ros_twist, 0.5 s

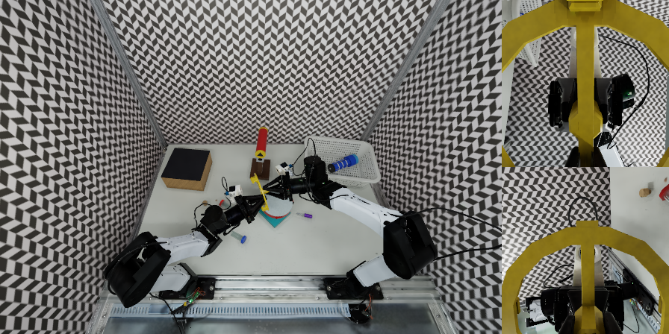R 285 12 236, 0 98 -21, -9 -21 -97, 22. L 249 29 235, 50 -85 14, 9 22 97, 10. Camera -118 68 881, 62 0 -79, 0 -100 0

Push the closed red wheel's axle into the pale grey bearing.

right_twist: {linear: {x: -0.002, y: 0.000, z: -0.002}, angular: {x: 0.00, y: 0.00, z: 0.00}}
right_gripper: {position: 0.000}
left_twist: {linear: {x: 0.000, y: 0.000, z: -0.001}, angular: {x: 0.00, y: 0.00, z: 0.00}}
left_gripper: {position: 0.041}
